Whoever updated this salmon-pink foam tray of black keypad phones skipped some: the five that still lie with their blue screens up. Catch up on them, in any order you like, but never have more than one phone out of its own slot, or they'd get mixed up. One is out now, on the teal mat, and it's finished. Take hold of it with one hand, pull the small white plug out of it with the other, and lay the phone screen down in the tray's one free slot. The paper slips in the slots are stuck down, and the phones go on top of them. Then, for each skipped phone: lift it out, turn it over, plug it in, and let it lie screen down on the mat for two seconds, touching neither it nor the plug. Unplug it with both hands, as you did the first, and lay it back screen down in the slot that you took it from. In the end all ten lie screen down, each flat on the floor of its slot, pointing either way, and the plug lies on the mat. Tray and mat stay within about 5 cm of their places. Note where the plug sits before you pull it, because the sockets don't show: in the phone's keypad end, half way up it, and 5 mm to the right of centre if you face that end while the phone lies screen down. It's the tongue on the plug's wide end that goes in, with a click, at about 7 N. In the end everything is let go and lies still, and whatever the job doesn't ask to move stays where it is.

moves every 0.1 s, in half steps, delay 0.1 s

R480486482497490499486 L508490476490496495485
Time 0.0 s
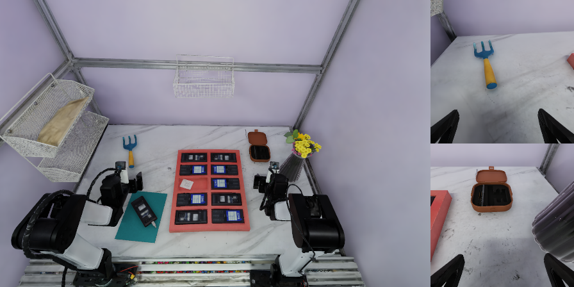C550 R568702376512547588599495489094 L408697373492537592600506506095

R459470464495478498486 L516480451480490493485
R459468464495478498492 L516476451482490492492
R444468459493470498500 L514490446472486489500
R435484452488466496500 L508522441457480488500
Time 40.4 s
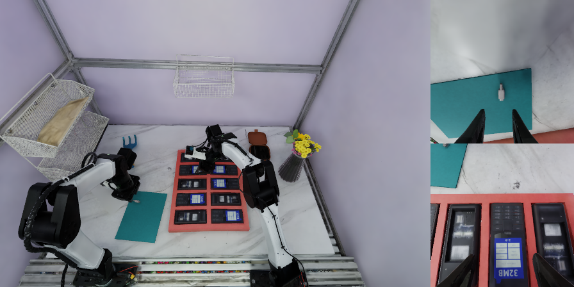C550 R482699384438579499498499600067 L417704346500600499525501597032

R488504509496502489500
R488504509496502489500
R491504504496502491500
R493504498496502491500
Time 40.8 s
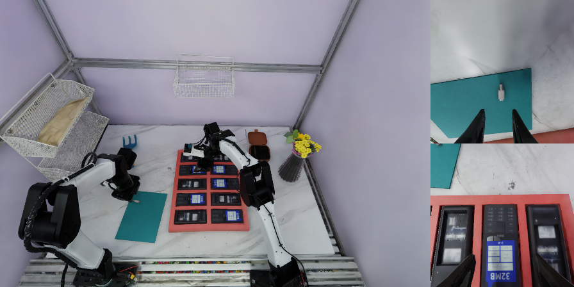C550 R481699387440580499498499600067 L417704346500600499525501597032

R495506493497502493500
R495504493498502494500
R493502494
R493502494
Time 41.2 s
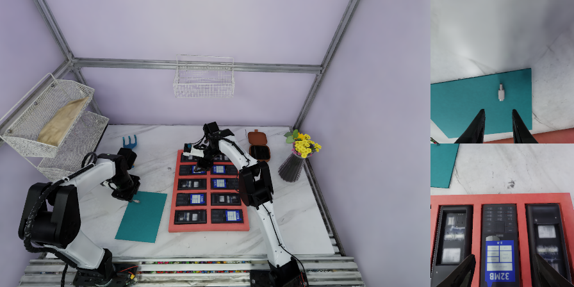C550 R481700387441581499498500600067 L417704346500600499525501597032

R493502494
R497500497
hold
R501498504
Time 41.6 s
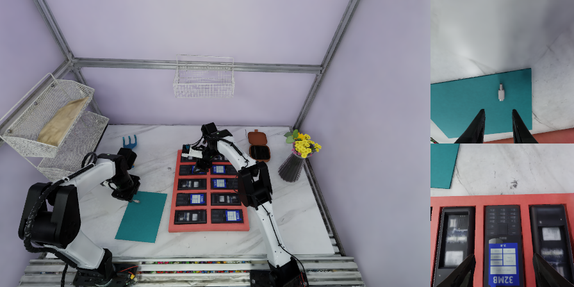C550 R480700386443582498499501600067 L417704346500600499525501597032

R501498504
R500498504
hold
hold
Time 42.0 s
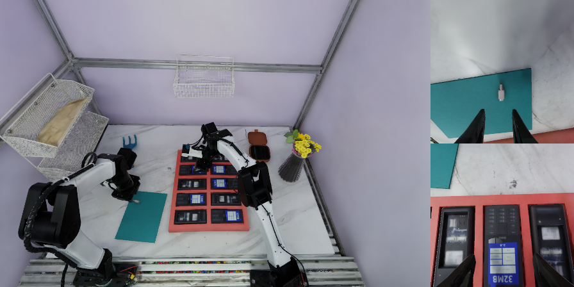C550 R480700386443582499499501600067 L417704346500600499525501597032

hold
hold
hold
hold
hold
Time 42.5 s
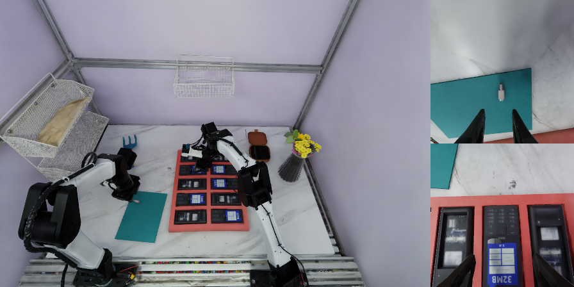C550 R480700387443582499499501600067 L417704346500600499525501597032

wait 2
R499508498
R498518494
R498520494
R500522494
R495512498
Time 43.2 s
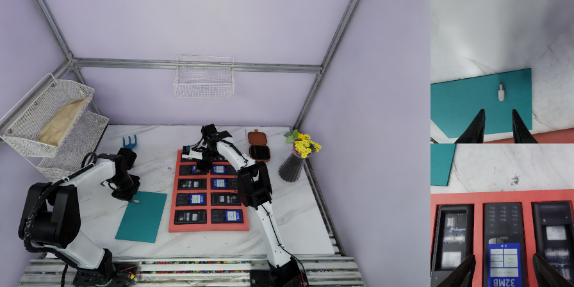C550 R480703386443582498499502600067 L417704346500600499525501597032

R495514498503498501500
R497510497
R496512495
R496516495
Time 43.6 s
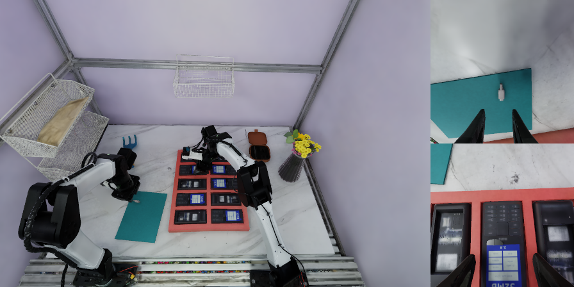C550 R480705386443582498499502600067 L417704346500600499525501597032

R496514495
R497506497
R496506495
R497506493
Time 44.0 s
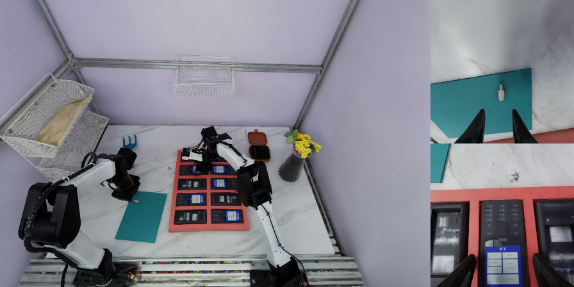C550 R480706386443582498499501600067 L417704346500600499525501597032

R497504493
R497504493
R496498495
R497496497
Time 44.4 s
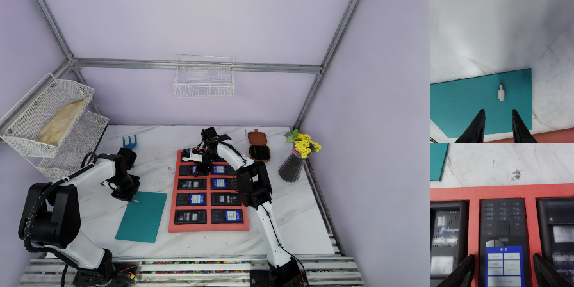C550 R480707386443582498499502600067 L417704346500600499525501597032

R498496494
R498496494
R498496494
R499496496
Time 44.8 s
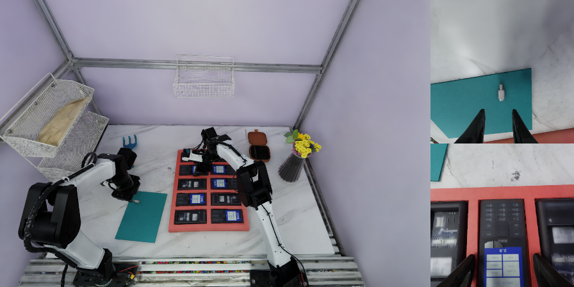C550 R480707386443582499499501600067 L417704346500600499525501597032

R499496498
R501496497
R502496499
R502496499
R502496499
R502496499
R502496499
R502496499
R502496499
R502496499
R502496499
